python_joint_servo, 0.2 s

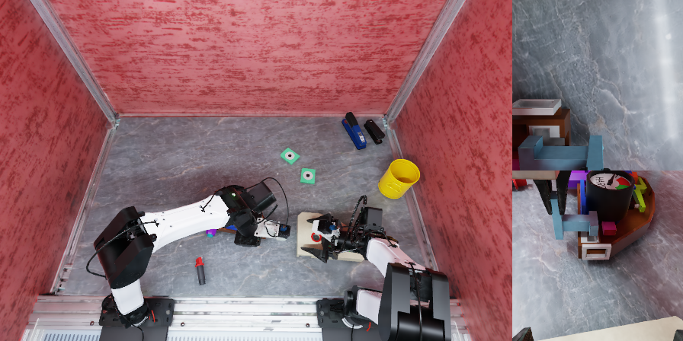R joints -10 74 19 -16 -66 -75, 206 -189 79, 29 87 -40, 96 -28 10, 80. L joints -55 108 78 -49 11 44, 198 -33 74, -4 -26 -97, -98 18 0, 10. Camera -83 -38 924, 52 1 -85, 1 -100 -1
right.servo_j([-0.181, 1.289, 0.334, -0.282, -1.159, -1.309])
right.gripper.move(0.080)
left.servo_j([-0.953, 1.882, 1.368, -0.855, 0.189, 0.768])
left.gripper.move(0.010)

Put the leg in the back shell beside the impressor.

left.servo_j([-0.949, 1.877, 1.351, -0.834, 0.192, 0.771])
left.gripper.move(0.000)
